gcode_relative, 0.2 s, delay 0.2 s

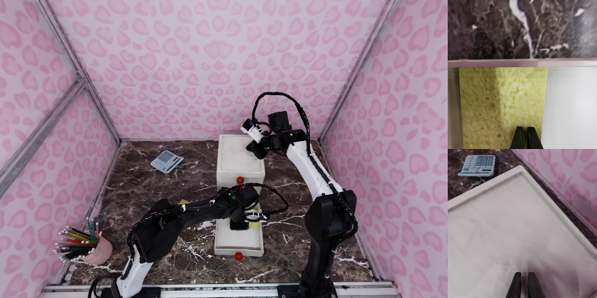R 489 -126 238, 46 55 -70, 79 -61 3, 8. L 259 -99 32, 9 -29 -95, -99 7 -11, 4. Camera -78 -12 896, 65 -1 -76, -1 -100 0

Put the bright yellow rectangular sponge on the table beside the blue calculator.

T1 G91 G1 X0.0 Y0.0 Z0.0 A0.0 B0.0 C0.0 S7.2
T2 G91 G1 X-2.8 Y-0.1 Z4.3 A0.0 B0.0 C0.0 S4.2
